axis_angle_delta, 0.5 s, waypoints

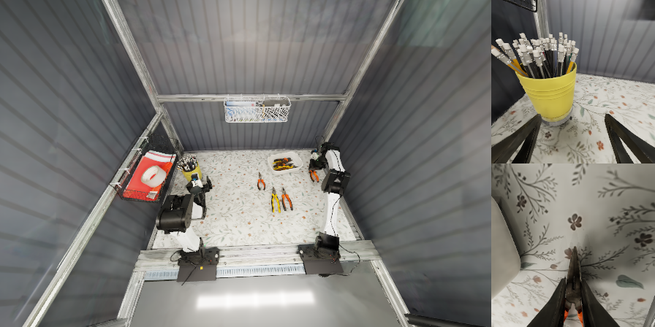R 530 -441 17, 18 17 -97, -1 -98 -17, 18. L 401 344 117, 96 21 -16, 22 -97 4, 89. Camera -119 76 884, 64 -2 -77, -4 -100 0

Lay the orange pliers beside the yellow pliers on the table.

right position: -0.1 0.1 0.0; rotation: 0.56 0.83 0.04 0.4; gripper: 3.4
left position: 0.0 0.0 0.0
